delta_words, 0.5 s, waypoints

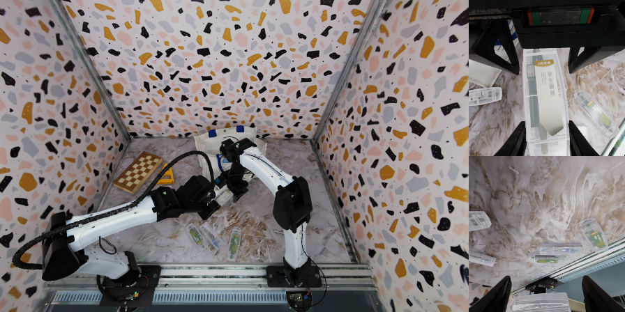R -7 724 418, -23 95 -20, 66 0 -75, 73. L -63 698 363, 47 77 43, 66 2 -75, 41. Camera 884, 1 76 65, 100 -2 0

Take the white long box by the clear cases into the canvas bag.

R right 2 up 12 near 5 tipaway 2 close 1 L up 1 tipaway 0 close 7
